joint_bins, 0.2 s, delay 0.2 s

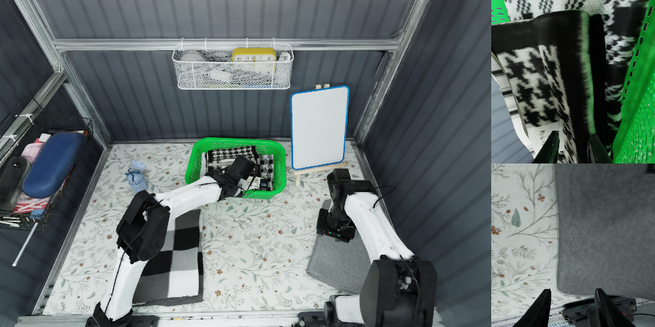R joints -2 79 61 -72 0 18, 221 -311 125, 0 0 -100, -34 -94 0, 42. L joints -43 128 102 -27 -28 61, 464 -20 93, 69 -2 -72, -72 7 -69, 25. Camera -122 -53 895, 64 -1 -77, -2 -100 -1

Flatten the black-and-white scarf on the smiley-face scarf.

128 128 128 128 128 128 120 127 124 133 118 127 127 74
